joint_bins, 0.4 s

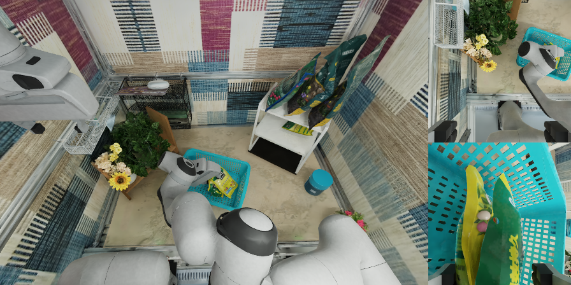R joints -80 -63 123 -99 18 100 81, 390 61 86, 0 -73 -68, -1 -68 73, 61. L joints 2 -46 6 -114 5 69 54, 239 373 623, 0 0 -100, -1 -100 0, 78. Camera -32 55 889, 63 -1 -77, -3 -100 -2

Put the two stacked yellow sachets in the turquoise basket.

128 134 122 144 122 108 128 204 128 128 128 128 128 128 128 255
